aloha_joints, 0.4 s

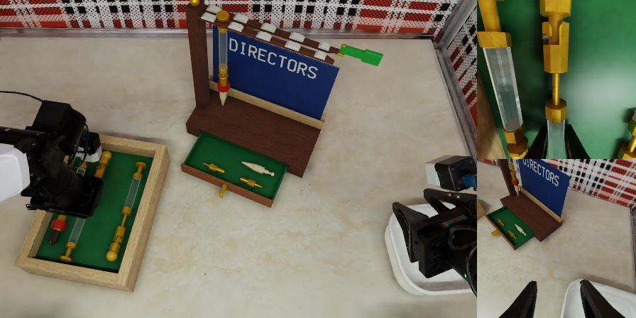R joints 6 25 45 -54 -8 -13, 191 -263 249, 80 22 -55, 32 -94 10, 42. L joints -10 90 54 -51 0 2, 268 257 58, 6 -2 -100, -20 -98 0, 13. Camera -6 0 755, 47 -4 -88, -2 -100 3
[-0.173, 1.570, 0.949, -0.884, 0.005, 0.035, 0.16, 0.105, 0.441, 0.789, -0.939, -0.136, -0.232, 0.49]

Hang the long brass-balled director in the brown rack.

[-0.215, 1.520, 1.128, -1.097, 0.071, -0.001, 0.00, 0.042, 0.369, 0.700, -0.815, -0.384, -0.477, 0.49]
